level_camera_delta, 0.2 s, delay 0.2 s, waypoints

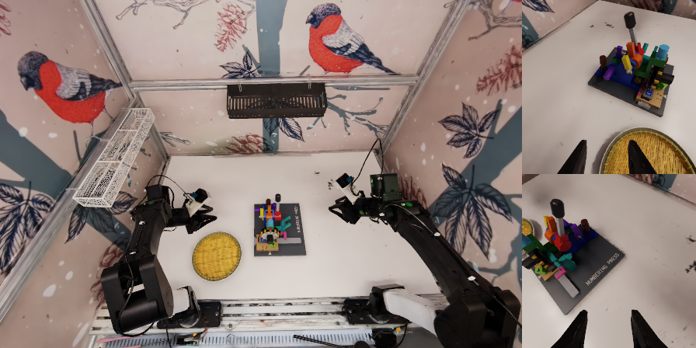R 248 677 414, -56 68 47, 70 10 70, 36. L -184 700 398, 76 53 39, 46 -1 -89, 36. Camera 883, -1 77 64, 100 1 0

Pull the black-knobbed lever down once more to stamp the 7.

R499506495513478507501 L500500499500501501499
